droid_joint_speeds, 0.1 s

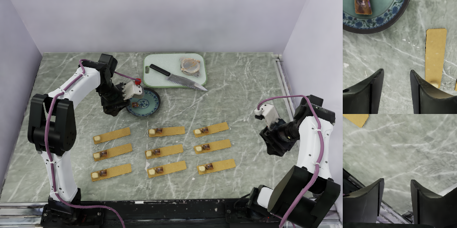R joints -27 71 57 -71 -22 -74, 190 -368 129, 25 29 -92, 74 -67 -1, 40. L joints -14 114 90 -58 16 64, 379 189 75, 7 -31 -95, -98 -19 -1, 40. Camera -179 6 955, 52 -3 -85, -2 -100 3

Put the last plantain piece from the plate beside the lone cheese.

[0.00, 0.00, 0.00, 0.00, 0.00, 0.00, 0.55, -0.07, 0.31, 0.40, -0.03, 0.08, -0.02, 0.55]
